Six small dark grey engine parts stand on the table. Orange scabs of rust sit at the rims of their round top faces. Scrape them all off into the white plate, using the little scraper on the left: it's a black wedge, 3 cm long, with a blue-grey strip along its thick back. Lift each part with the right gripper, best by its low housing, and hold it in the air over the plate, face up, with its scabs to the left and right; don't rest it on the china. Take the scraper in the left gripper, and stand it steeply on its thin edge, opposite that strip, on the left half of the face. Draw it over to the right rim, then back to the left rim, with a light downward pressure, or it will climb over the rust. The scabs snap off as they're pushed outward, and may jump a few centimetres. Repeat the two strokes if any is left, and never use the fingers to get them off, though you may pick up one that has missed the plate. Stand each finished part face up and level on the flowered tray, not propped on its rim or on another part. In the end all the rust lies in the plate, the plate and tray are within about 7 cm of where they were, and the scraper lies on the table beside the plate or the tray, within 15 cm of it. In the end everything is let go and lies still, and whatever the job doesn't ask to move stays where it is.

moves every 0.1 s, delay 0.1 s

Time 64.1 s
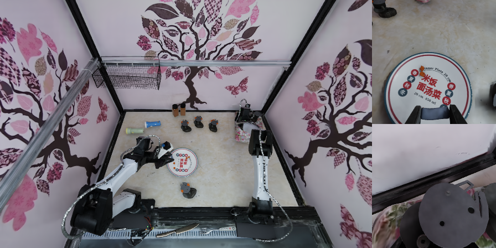C551 R620724449534555576591500459055 L487694344581553525533495406030

R498514495496499501490
R498514495496499501490
R498514495496500501490
R500500500500500500490
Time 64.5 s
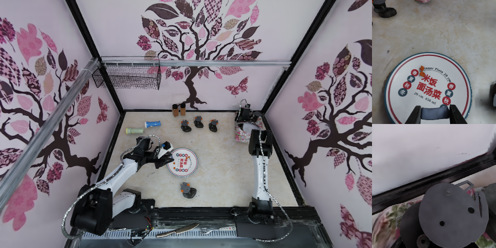C551 R620724449534554577591500459055 L487694344581553525533495406030

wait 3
R500500500500500500514
R500500500500500500513
R500500500500500500512
hold
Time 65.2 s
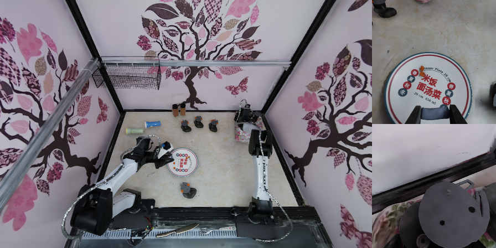C551 R620725449534554577591500460067 L487694344581553525533495406030

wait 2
R498490494
R495482489
R492469481
R491456476
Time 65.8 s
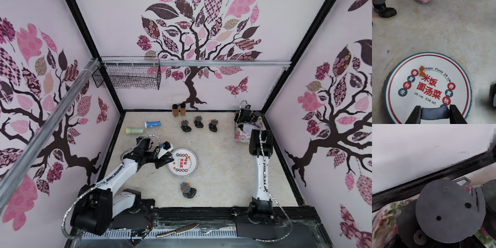C551 R620725448534553577591501459067 L487694344581553525533495406030

R480440472500497499500
R471426471503495499500
R451433471505487499500
R436448473506480499500
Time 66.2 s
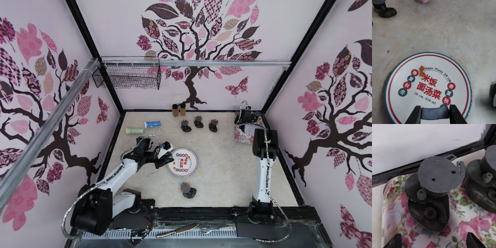C551 R614718435531560574592499461067 L487694344581553525533495406030

R425468473505475500500
R422479473504472500500
R422479474505471500500
R423471476507471500500
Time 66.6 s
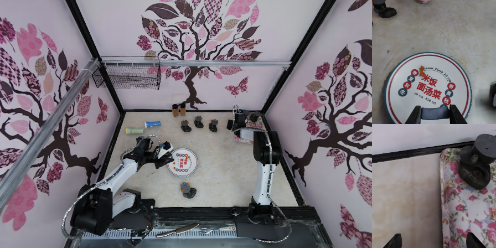C551 R593718422513563576599499484067 L487694344581553525533495406030

R428465481509473501500
R432464483510474501500
R443467487509478502500
R453470489508482501500
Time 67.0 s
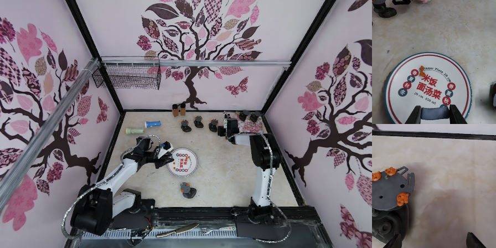C551 R571718413492564577599501510067 L487694344581553525533495406030

R466471495508487501500
R475470498508490501500
R484469502508494501500
R490469504508496501500
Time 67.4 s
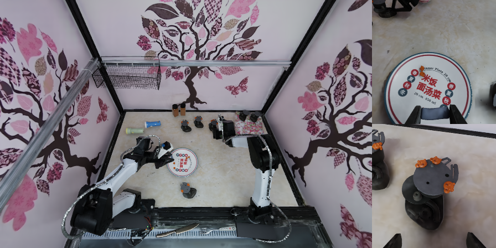C551 R562719409482564575597501522067 L487694344581553525533495406030

R492469505508497501500
R493469505508497501500
R493469504507497501500
R493470504507498501500
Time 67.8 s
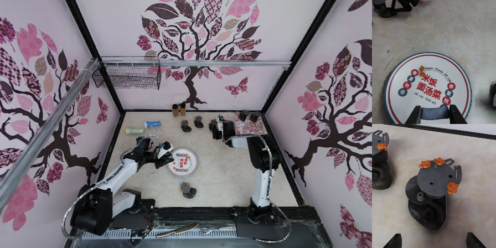C551 R561718409481563575597501524067 L487694344581553525533495406030

R494473504506498501500
R496484503504499501500
R499495502
hold
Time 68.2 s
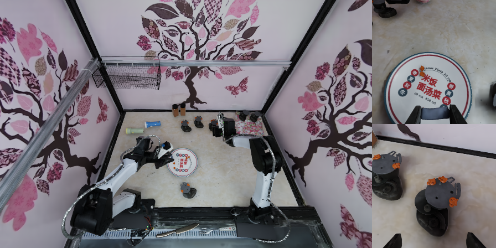C551 R560710410479558579597501525067 L487694344581553525533495406030

R500502501
R501502501
R501502501
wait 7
R497513509500500500513
R495523516500501500513
R495526517499501500508
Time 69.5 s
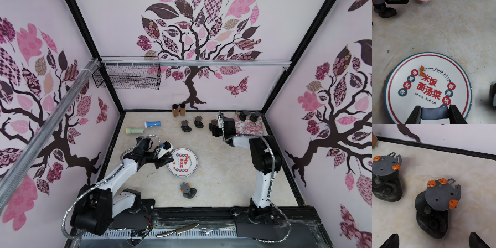C551 R559711412479558579597501526076 L487694344581553525533495406030

R495526514
R495518512
R495512513
R495511510
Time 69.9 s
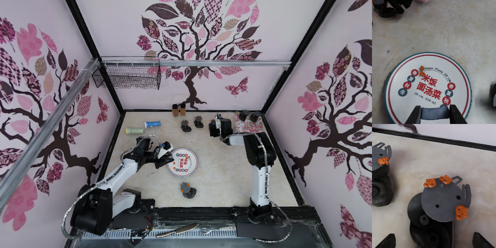C551 R559719415479560578597501526080 L487694344581553525533495406030

R496511508
R496510506
R496509506
R496509506
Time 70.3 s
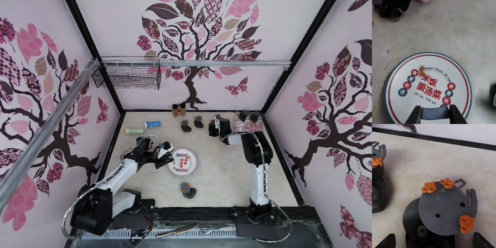C551 R558722419479559578597501525080 L487694344581553525533494406030

R496509506
R496510505
R497508502
R497506501
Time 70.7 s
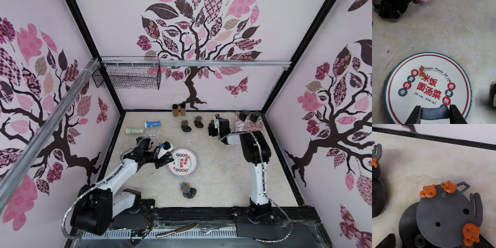C551 R557724420479559578597501525080 L487694344581553525533495406030

R497504500
R497503500
R497504500
R497504500
R498504500
